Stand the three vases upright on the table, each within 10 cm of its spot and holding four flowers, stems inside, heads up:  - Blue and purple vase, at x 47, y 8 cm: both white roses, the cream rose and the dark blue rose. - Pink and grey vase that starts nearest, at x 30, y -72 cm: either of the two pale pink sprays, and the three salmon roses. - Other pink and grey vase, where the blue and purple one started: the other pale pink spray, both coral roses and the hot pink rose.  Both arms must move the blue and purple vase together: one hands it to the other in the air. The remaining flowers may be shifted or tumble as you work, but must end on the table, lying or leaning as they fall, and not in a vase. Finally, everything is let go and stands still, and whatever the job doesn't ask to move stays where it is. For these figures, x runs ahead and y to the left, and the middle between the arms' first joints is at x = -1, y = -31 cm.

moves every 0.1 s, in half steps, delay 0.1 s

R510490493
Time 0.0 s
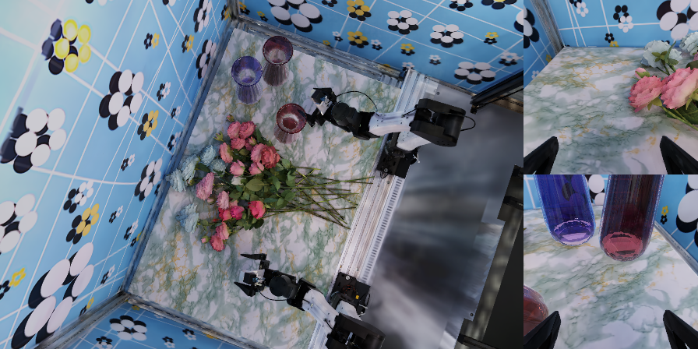C586 R545786339429545555558492581093 L484779187409536520523505597094

R519482484
R533464473501498502500
R540452463
R533450453502490508500
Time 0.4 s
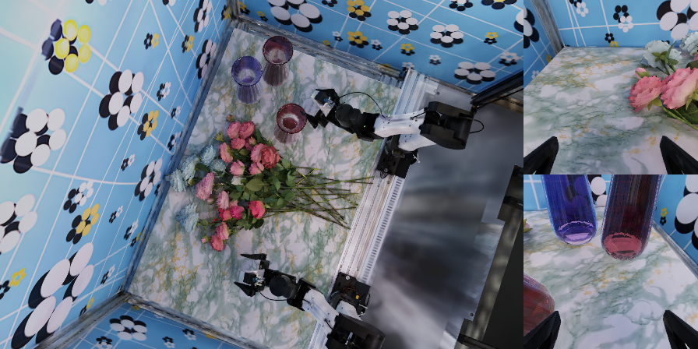C586 R548782336428543554557492582093 L484779187409536520523505597094

R526456448500484509500
R516464441501474511500
R503462434503466514500
R494456427502460519500
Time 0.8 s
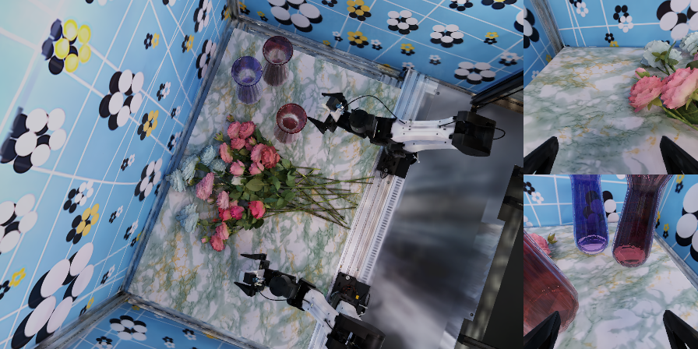C586 R551773329420536549550495586093 L484779187409536520523505597094

R489452423503456521500
R488446421504456522500
R488442421507454523500
R490448429506460522500
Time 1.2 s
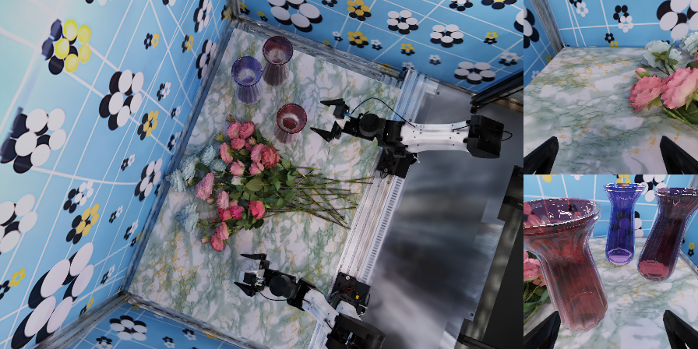C586 R549765318409526532533498594093 L484779187409536520523505597094

R491454440505464520500
R493466459505476515500
R496476473503484512500
R498482483503490510500
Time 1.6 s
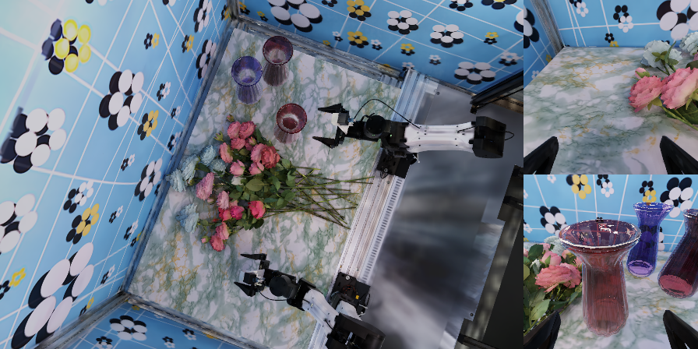C586 R548761311404519519519498598093 L484779187409536520523505597094

R499484489502494508500
R498484492502494508500
R498482492503496507500
R499484494503496505500
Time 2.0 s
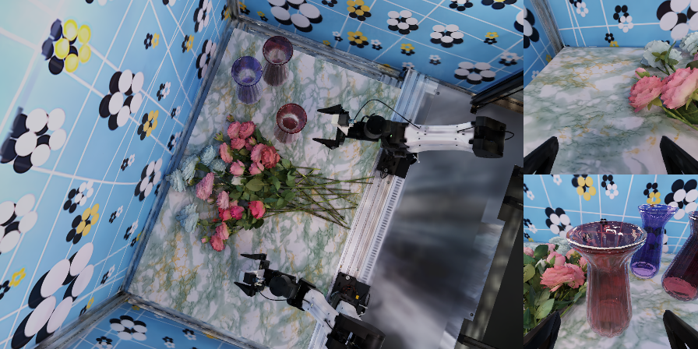C586 R548760310403518517517498599093 L484779187409536520523505597094

R500490496
R499494498
hold
hold
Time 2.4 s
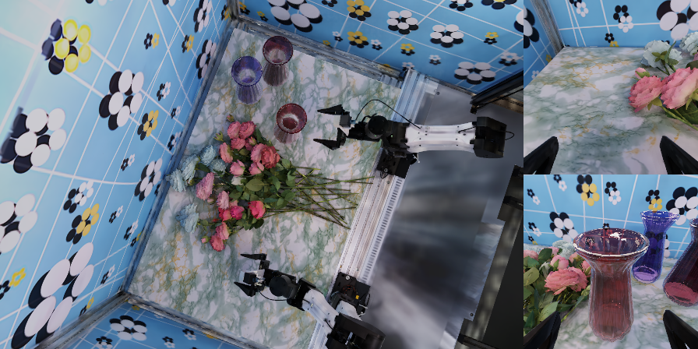C586 R548758309402516516515498599093 L484779187409536520523505597094

hold
R486502503
R473502504
R452498506
R436488506
R427470509501500511500
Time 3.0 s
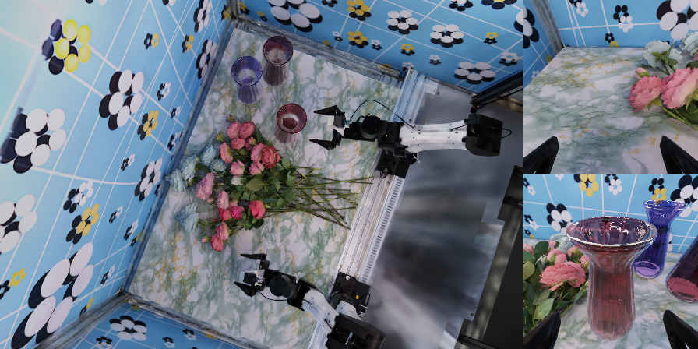C586 R544763309403521515515498599093 L484779187409536520523505597094

R430458512501502515500
R447458510501502515500
R455464508502502513500
R461472508501502511500
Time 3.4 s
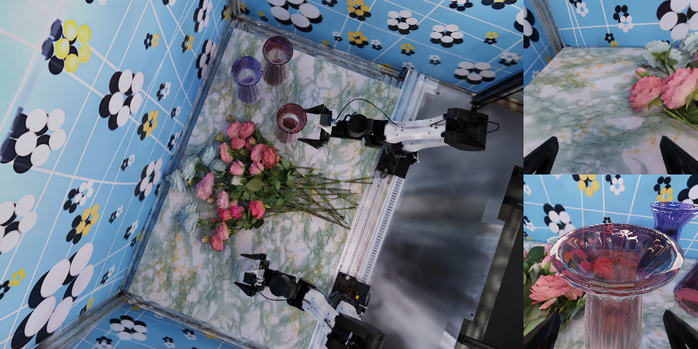C586 R535763310403520515514497599093 L484779187409536520523505597094

R462478509499502507500
R472482507501502506500
R475482508501502506500
R477484507500502504500
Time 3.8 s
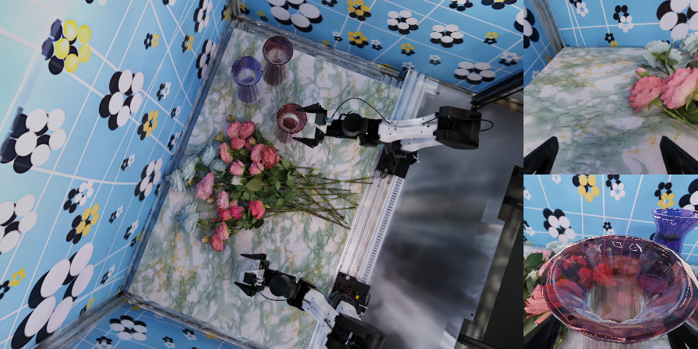C586 R530761311403518515514497599093 L484779187409536520523505597094

R473486509
R477484507
R477486507
R478490506
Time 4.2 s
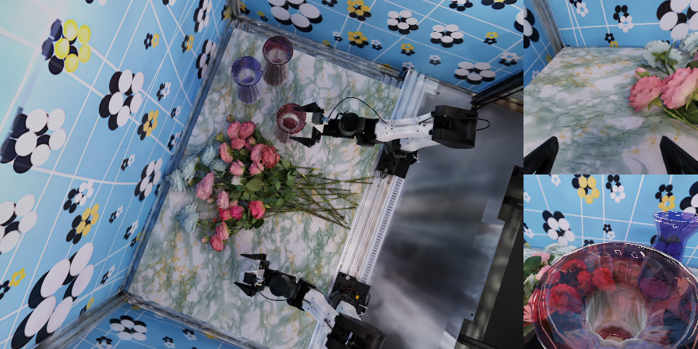C586 R528760311403517515514497599093 L484779187409536520523505597094

R481492507
R487490506
R489488505
R491488504
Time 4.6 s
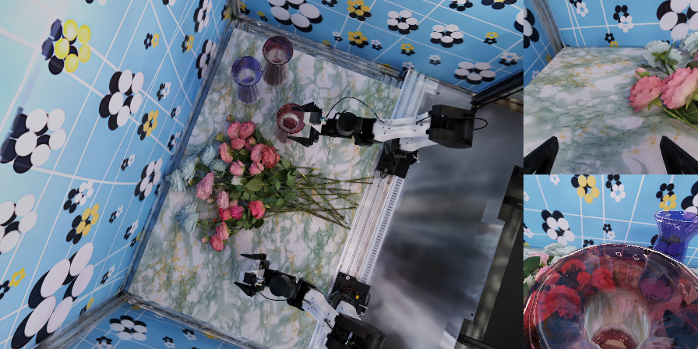C586 R526761311403518515514497599093 L484779187409536520523505597094

R491488504500502504492
R491488504500502504492
R492490506499502503484
R495494504499502503484
R497498504498502501484
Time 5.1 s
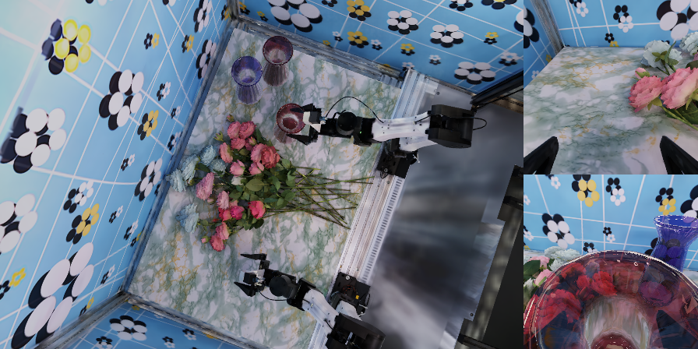C586 R525759312402516515515497599081 L484779187409536520523505597094

R498500501500502500484
R499500503500502500492
R500500500500500500492
R500500500500500500492
